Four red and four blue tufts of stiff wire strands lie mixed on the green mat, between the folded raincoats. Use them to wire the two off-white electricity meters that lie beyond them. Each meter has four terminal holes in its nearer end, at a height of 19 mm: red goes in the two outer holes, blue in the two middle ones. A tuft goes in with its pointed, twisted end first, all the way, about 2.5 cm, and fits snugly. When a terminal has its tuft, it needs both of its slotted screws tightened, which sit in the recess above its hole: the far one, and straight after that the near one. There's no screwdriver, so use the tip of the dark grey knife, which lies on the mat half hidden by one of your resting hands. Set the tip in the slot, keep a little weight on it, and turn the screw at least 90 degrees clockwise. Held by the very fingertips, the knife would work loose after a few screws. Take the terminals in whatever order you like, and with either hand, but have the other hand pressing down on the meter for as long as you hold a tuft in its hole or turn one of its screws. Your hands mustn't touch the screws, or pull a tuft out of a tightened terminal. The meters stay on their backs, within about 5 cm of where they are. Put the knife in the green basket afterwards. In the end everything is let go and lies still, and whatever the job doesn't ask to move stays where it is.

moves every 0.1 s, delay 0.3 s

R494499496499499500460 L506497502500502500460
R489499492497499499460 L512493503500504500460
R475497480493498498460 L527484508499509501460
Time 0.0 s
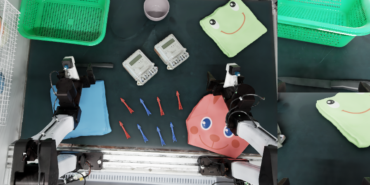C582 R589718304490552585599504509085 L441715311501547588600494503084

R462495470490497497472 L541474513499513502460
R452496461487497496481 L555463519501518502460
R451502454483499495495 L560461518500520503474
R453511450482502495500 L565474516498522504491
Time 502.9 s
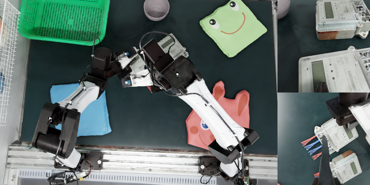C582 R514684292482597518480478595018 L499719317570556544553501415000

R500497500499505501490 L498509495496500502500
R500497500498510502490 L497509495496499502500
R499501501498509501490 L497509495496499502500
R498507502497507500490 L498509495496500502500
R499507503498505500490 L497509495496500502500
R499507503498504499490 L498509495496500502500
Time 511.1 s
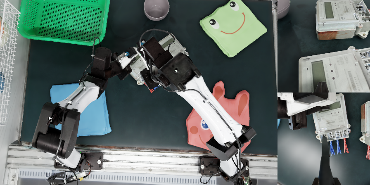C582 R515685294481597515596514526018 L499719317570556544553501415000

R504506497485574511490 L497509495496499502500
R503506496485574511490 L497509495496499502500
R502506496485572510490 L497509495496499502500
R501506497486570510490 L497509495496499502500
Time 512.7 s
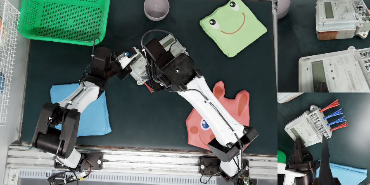C582 R516686292480597515523519404018 L499719317570556544553501415000

R500505499 L497509495496499502500
R500505499 L497509495496499502500
R500505500 L497509495496499502500
R504487496504499500490 L497509495496499502500
R507470492507499503490 L497509495496499502500
R507471492507499503490 L497509495496499502500
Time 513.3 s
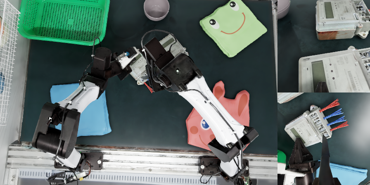C582 R516686292480597515523519404018 L499719317570556544553501415000

R506471493506499502490 L497509495496499502500
R506473494506500502490 L497509495496499502500
R507475499507500501490 L497509495496499502500
R508475502510494500490 L497509495496500502500
R509475503511487499490 L497509495496500502500
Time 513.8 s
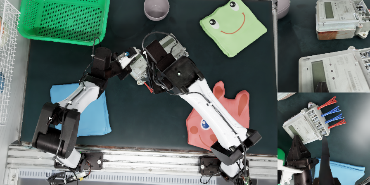C582 R515685289478597513524518405018 L499719317570556544553501415000

R509477504515469495490 L498509495496500502500
R509481506518453491490 L498509495496500502500
R509484506522437487490 L498509495496499502500
R509484507524426485490 L498509495496499502500
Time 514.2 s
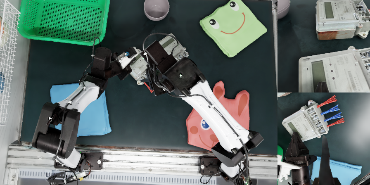C582 R516682289477596514538522410018 L499719317570556544553501415000

R509484508526420484490 L498509495496499502500
R509483508526417483490 L497509495496499502500
R507483508527415483490 L497509495496499502500
R507484508527414483490 L497509495496499502500
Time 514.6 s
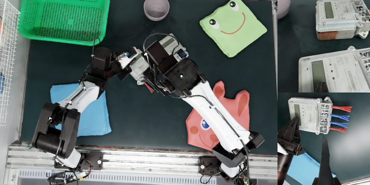C582 R516683289478597513588525459018 L499719317570556544553501415000

R505483509527413484490 L497509495496499502500
R505484508527412484490 L497509495496499502500
R504484508527412484490 L497509495496499502500
R503485507527411484490 L497509495496499502500
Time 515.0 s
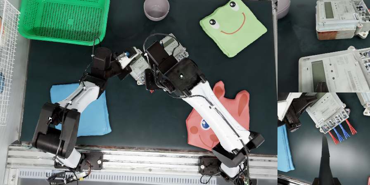C582 R516683288480597512590514541018 L499719317570556544553501415000

R502486507526415485490 L497509495496499502500
R502487505525419485490 L497509495496500502500
R501487505521436489490 L497509495496499502500
R501487505517452492490 L498509495496500502500
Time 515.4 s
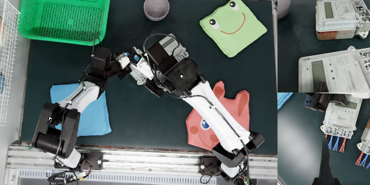C582 R517683288481597513541496591018 L499719317570556544553501415000

R500490506512470495490 L498509495496500502500
R500493508509482497490 L498509495496500502500
R499495509507490498490 L498509495496499502500
R498498510506494499490 L498509495496499502500
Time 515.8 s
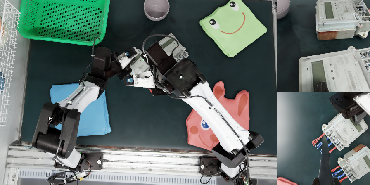C582 R516683288482597514488484598018 L499719317570556544553501415000

R497498511505497499490 L498509495496499502500
R497499511505498499490 L497509495496499502500
R497499511505498499490 L497509495496499502500
R498497509505498500490 L497509495496499502500
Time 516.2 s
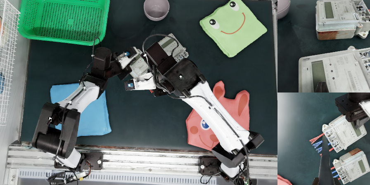C582 R516683288482597514481483597018 L499719317570556544553501415000

R499495508505498500490 L497509495496499502500
R499494508505499500490 L497509495496499502500
R499494508505499500490 L497509495496499502500
R499494508505499500490 L497509495496499502500
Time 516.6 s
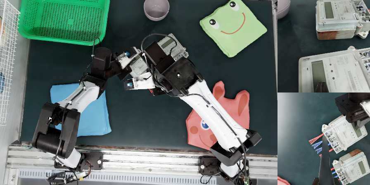C582 R516684289483597514481483597018 L499719317570556544553501415000

R498495507504499500490 L497509495496499502500
R498496506503499500490 L497509495496499502500
R499498504 L497509495496499502500
L497509495496499502500
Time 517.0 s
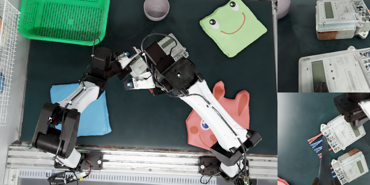C582 R516683290483597517480480596018 L499719317570556544553501415000

L497509495496499502500
L497509495496499502500
L497509495496499502500
L497509495496499502500
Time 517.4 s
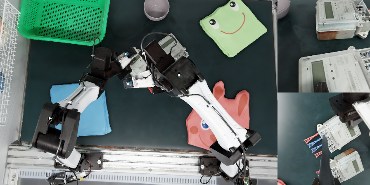C582 R515683291483597518479479596018 L499719317570556544553501415000

L497509495496499502500
R499501498 L497509495496499502500
R498503498 L497509495496499502500
R498503498 L497509495496499502500
R499503498 L497509495496500502500
R500503499 L497509495496499502500
R500503499 L498509495496500502500
R500503499 L498509495496500502500
R500503499 L498509495496500502500
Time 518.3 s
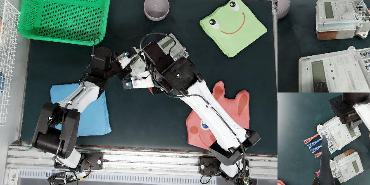C582 R515683291482597518479479595018 L499719317570556544553501415000

R501503499 L498509495496499502500
R501502499 L498509495496499502500
L498509495496499502500
R500498500 L497509495496499502500
R500498500 L497509495496499502500
R500498499 L497509495496499502500
